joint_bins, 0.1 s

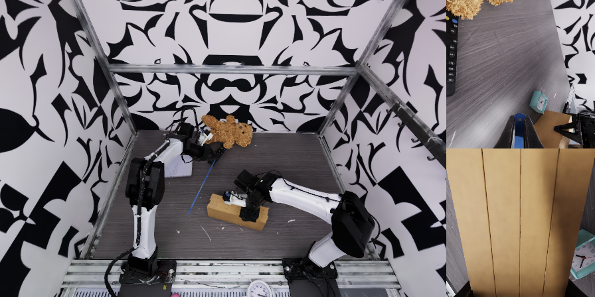R joints 47 91 63 -54 -4 -26, 199 -72 83, 4 16 -99, 96 -29 -1, 65. L joints -15 123 99 -39 51 -6, 446 57 132, 7 -82 -57, -38 -55 74, 11. Camera -123 53 885, 64 -4 -77, -2 -100 3

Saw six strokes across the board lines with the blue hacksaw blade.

128 128 128 128 128 128 136 128 135 144 113 117 141 0
